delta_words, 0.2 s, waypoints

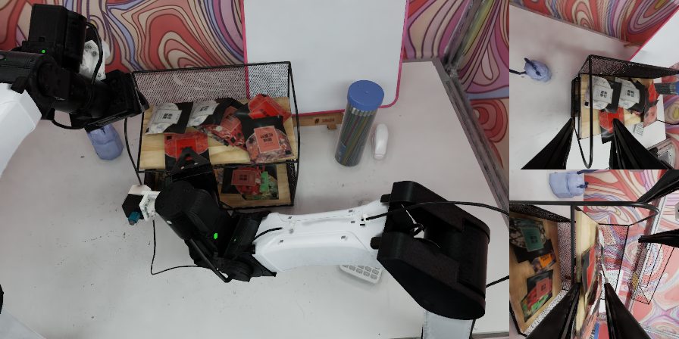R -113 603 433, -25 22 94, -7 -98 21, 33. L -215 540 500, 29 80 52, 93 -37 6, 50. Camera 790, 0 82 57, 100 1 0

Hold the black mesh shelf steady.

R left 3 down 3 ccw 1 close 1 L left 1 down 5 near 1 tipaway 0 close 1
